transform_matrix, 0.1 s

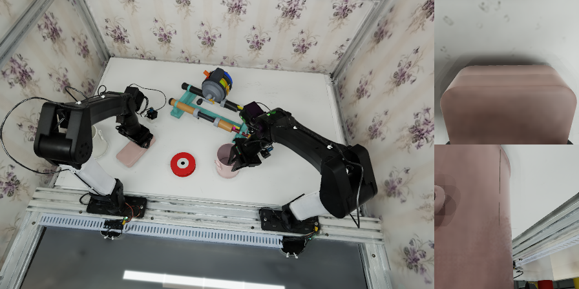R 149 -87 114, -26 48 -84, -89 -45 2, 22. L 257 285 31, -1 -1 -100, -47 -88 1, 70. Camera -188 -47 839, 50 3 -87, 9 -100 2
right matrix: 0.372 -0.890 -0.262 0.149 -0.749 -0.455 0.482 -0.087 -0.549 0.017 -0.836 0.114; gripper: 0.022
left matrix: 0.880 -0.474 -0.007 0.257 -0.475 -0.880 -0.008 0.285 -0.002 0.011 -1.000 0.031; gripper: 0.070

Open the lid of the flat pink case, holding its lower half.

right matrix: 0.370 -0.891 -0.263 0.151 -0.750 -0.454 0.481 -0.091 -0.548 0.019 -0.836 0.131
left matrix: 0.884 -0.468 -0.009 0.257 -0.468 -0.884 -0.008 0.284 -0.004 0.012 -1.000 0.055; gripper: 0.064
